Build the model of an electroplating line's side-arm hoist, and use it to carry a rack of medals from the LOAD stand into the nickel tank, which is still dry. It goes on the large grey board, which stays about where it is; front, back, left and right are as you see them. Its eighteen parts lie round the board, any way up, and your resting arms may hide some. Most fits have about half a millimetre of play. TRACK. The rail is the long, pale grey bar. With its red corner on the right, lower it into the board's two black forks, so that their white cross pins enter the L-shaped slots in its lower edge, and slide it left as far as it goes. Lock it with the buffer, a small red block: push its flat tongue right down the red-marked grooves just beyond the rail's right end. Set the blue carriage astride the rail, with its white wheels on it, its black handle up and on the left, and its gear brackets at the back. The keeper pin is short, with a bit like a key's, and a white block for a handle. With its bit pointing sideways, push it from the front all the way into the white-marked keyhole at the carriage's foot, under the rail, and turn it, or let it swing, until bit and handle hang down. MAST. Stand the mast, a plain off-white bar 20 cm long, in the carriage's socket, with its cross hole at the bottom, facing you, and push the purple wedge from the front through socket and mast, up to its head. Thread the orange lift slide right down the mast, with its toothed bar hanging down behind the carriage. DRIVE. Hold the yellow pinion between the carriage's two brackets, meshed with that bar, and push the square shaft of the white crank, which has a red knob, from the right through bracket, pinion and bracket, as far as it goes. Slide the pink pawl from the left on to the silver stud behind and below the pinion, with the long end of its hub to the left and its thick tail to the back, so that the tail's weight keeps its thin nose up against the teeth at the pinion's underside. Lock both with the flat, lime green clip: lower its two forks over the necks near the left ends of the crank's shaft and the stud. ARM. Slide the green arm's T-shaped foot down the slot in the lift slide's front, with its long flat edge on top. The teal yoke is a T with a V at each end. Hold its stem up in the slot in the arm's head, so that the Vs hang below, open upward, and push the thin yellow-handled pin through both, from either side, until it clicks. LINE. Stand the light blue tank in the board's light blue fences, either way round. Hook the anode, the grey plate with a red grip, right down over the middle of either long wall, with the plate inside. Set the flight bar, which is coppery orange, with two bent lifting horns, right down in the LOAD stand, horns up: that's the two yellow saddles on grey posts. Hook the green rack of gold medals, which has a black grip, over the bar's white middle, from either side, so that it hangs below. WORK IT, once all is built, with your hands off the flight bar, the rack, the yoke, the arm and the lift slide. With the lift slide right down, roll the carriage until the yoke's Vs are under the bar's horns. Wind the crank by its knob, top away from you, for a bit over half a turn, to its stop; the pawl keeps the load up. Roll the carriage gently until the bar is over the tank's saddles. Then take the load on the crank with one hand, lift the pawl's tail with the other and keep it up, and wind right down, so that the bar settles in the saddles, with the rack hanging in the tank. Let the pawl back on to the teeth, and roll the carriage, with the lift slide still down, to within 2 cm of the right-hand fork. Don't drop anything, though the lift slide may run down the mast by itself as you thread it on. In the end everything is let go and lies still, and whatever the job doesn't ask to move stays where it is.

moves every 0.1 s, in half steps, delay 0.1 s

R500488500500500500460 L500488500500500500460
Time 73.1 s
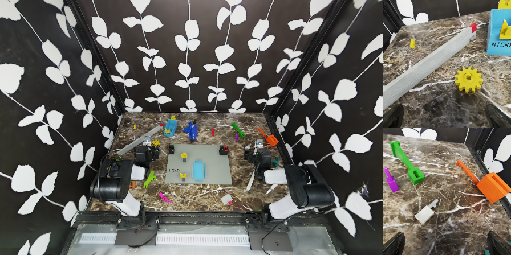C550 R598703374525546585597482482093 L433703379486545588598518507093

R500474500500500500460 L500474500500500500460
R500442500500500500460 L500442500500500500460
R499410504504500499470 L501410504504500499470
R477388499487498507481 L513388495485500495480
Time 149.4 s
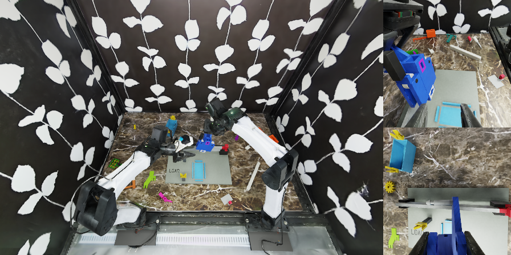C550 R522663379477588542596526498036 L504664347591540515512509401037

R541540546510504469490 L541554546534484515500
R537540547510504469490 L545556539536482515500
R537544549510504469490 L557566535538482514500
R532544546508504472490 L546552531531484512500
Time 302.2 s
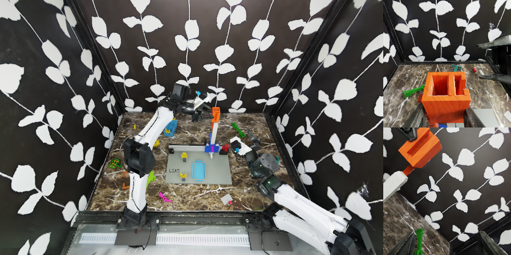C550 R557644361481493598566425507070 L526635382596526495496496400041

R500496502 L511526506492500502490
L508526509492500502490
L506526509492500502490
L506526509492500502490
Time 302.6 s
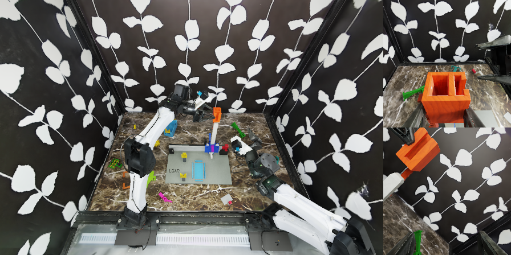C550 R557643361481491598567426506070 L527634381596526494495496400041

L506526509492500502490
L506524507492500502490
L503516503
L502508500
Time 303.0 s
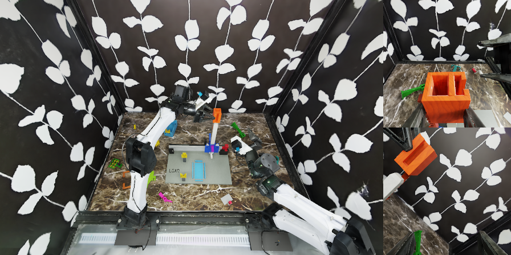C550 R557643361481491598567426506070 L528637383596526494495494400041

hold
hold
hold
hold
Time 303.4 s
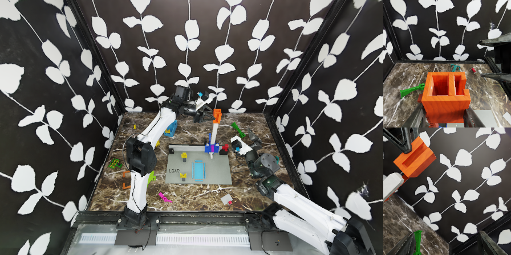C550 R557643361481491598567426506070 L528638383596526494496493400041

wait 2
L500498492
L501500485
L502498479
L498484474
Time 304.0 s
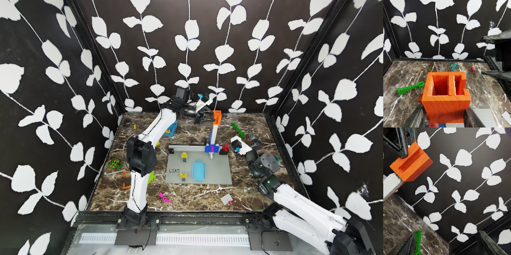C550 R557643361481491598567426506070 L528641382596527493495490401041

L495474478506498499490
L495474485506496501490
L496474491506496501490
L494474493506496501490
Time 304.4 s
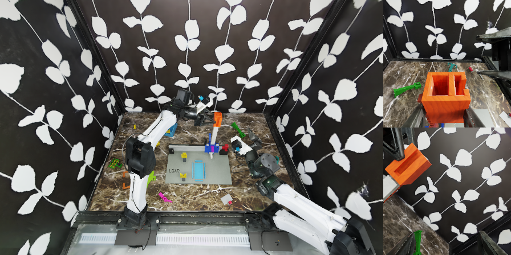C550 R557643361481491598567426506070 L529642380596526492494490401041

L494474493506496501490
L494478493506496499490
L494482491
L494488493
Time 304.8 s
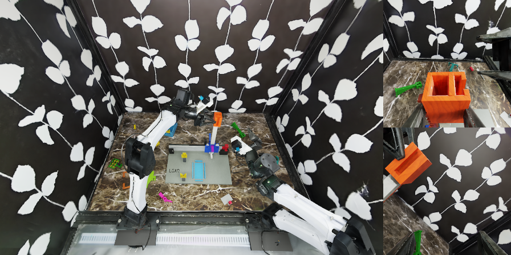C550 R557643361481491598567426506070 L529641380596527493495491401041

L498494498
L500500500
L500498500
L498492498
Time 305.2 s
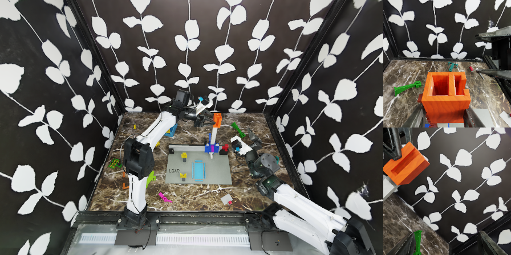C550 R557643361481491598567426506070 L528642379596527493496490401041

L498486498
L498484498
L498484498
L498484498
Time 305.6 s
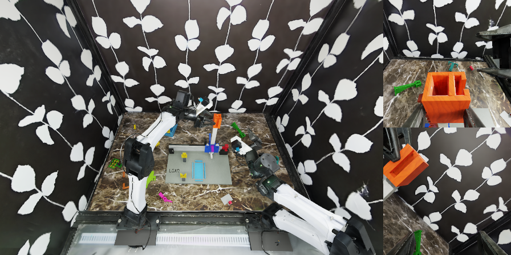C550 R557643361481491598567426506070 L528643379596527493496491401041

L498486498
L500490500
hold
hold
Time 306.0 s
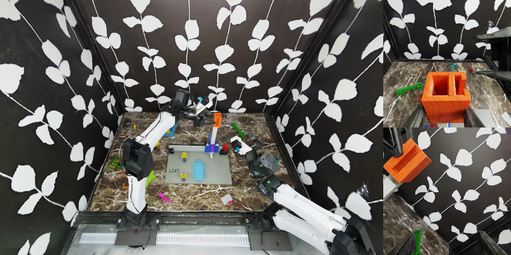C550 R557643361481491598567426506070 L528641379596526494496493400041

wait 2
L500504502
L500506502
L500508500
L498512500
L498514500
L498514500
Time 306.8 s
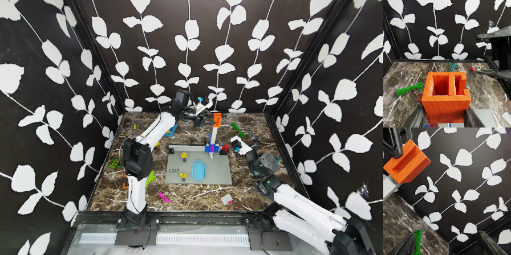C550 R557643361481491598567426506070 L528642379596526494496493400041

L498510500
L498512500
L498508498
L498506498
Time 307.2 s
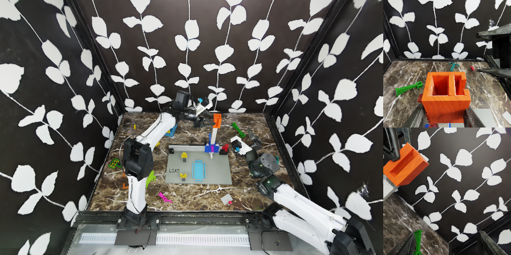C550 R557643361481491598567426506070 L528643379596526494496493400041

L496504499
L498502498
hold
hold
hold
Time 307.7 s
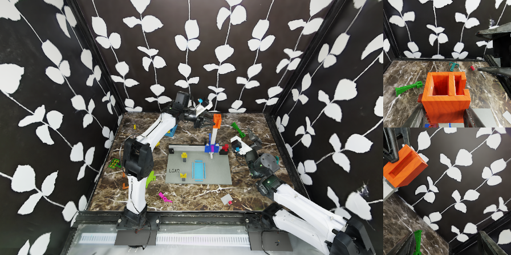C550 R557643361481491598567426506070 L528644379596526494496493400041

hold
L498496498
hold
hold
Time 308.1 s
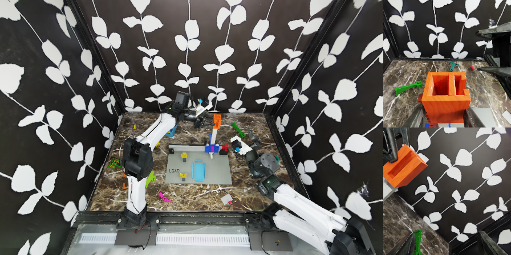C550 R557643361481491598567426506070 L528644379596526494496493400041

hold
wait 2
L500512500500500500509
L500524500
L502544498
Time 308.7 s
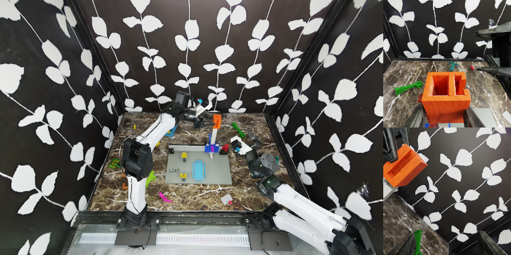C550 R557643361481491598567426506070 L528644378596526494496492400042

L502552498
L502556500
L502556502
L502562502
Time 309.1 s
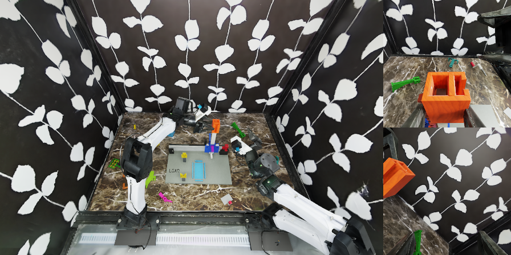C550 R557643361481491598567426506070 L528653378596526494496492400042

L502564502
L502564502
L504568501
L504572501
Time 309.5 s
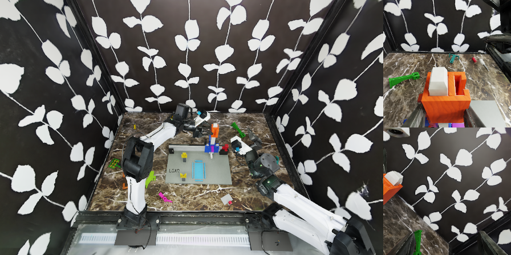C550 R557643361481491598567426506070 L527661377596526494496494400042

L505576503
L505580503
L507582505495500503500
L507578505493500504500
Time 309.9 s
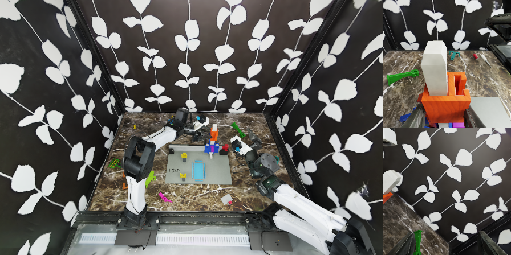C550 R557643361481491598567426506070 L527668376597525495496496400042

L507572505493500504500
L507562503495500503500
L507558503495500503500
L507556503495500503500
